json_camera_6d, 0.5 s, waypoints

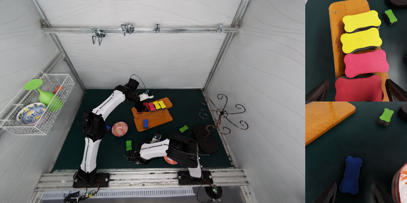R 29 293 835, 40 -9 91, 88 34 -35, 53. L -46 28 902, 61 41 68, 21 74 -64, 88. Camera 879, 1 -64 -76
{"right": {"position": [0.029, 0.293, 0.835], "rotation": [0.276, -0.937, -0.215, 0.876, 0.337, -0.346], "gripper": 0.053}, "left": {"position": [-0.046, 0.028, 0.902], "rotation": [0.760, -0.532, -0.372, 0.209, 0.743, -0.636], "gripper": 0.088}}

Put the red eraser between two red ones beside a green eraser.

{"right": {"position": [0.019, 0.287, 0.828], "rotation": [0.311, -0.925, -0.218, 0.876, 0.368, -0.313], "gripper": 0.053}, "left": {"position": [-0.047, 0.033, 0.906], "rotation": [0.776, -0.518, -0.359, 0.208, 0.748, -0.630], "gripper": 0.089}}
